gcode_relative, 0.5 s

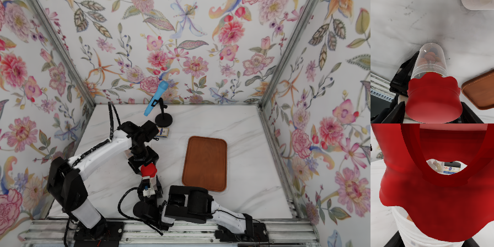R 217 114 40, 98 18 -9, 18 -98 2, 63. L 227 110 143, -11 -10 -99, 67 -74 0, 69. Camera -130 -66 898, 63 1 -78, 1 -100 -1

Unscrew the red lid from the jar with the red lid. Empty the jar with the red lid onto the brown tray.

T1 G91 G1 X-7.7 Y-3.2 Z13.6 A0.7 B0.5 C0.2 S54.0
T2 G91 G1 X16.4 Y37.4 Z14.4 A-0.2 B-0.1 C-1.6 S58.9
